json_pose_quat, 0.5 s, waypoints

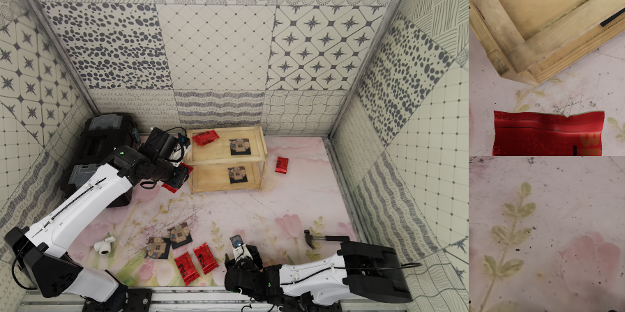R 136 -75 49, 72 34 -60, 45 -89 3, 70. L 322 116 256, 47 -22 -86, -48 -88 -3, 50. Camera -104 -49 882, 63 -2 -78, -1 -100 2
{"right": {"position": [0.136, -0.075, 0.049], "rotation": [0.088, -0.870, -0.212, -0.437], "gripper": 0.070}, "left": {"position": [0.322, 0.116, 0.256], "rotation": [0.051, 0.932, -0.243, 0.263], "gripper": 0.050}}

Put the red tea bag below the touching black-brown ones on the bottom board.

{"right": {"position": [0.095, -0.028, 0.057], "rotation": [0.118, -0.848, -0.217, -0.468], "gripper": 0.071}, "left": {"position": [0.387, 0.096, 0.270], "rotation": [0.133, 0.864, -0.377, 0.305], "gripper": 0.044}}
